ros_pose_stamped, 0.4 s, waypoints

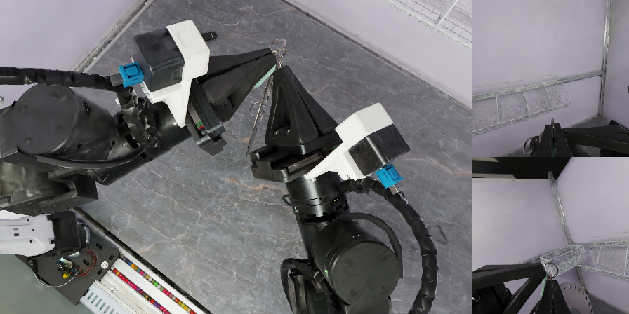R 335 67 450, 51 75 42, 86 -43 -28, 2. L 329 94 467, 88 -43 20, -43 -90 -5, 1. Camera 169 7 769, 22 16 -96, 58 -81 0
right_pose: {position: {x: 0.3348, y: 0.0673, z: 0.4495}, orientation: {x: -0.512, y: -0.173, z: -0.673, w: 0.505}}
right_gripper: {position: 0.0016}
left_pose: {position: {x: 0.3293, y: 0.0937, z: 0.4669}, orientation: {x: 0.613, y: -0.158, z: 0.758, w: 0.156}}
left_gripper: {position: 0.0013}

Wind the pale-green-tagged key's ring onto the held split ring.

right_pose: {position: {x: 0.3353, y: 0.0638, z: 0.4530}, orientation: {x: -0.517, y: -0.152, z: -0.661, w: 0.523}}
right_gripper: {position: 0.0000}
left_pose: {position: {x: 0.3321, y: 0.0932, z: 0.4649}, orientation: {x: 0.616, y: -0.153, z: 0.758, w: 0.149}}
left_gripper: {position: 0.0000}
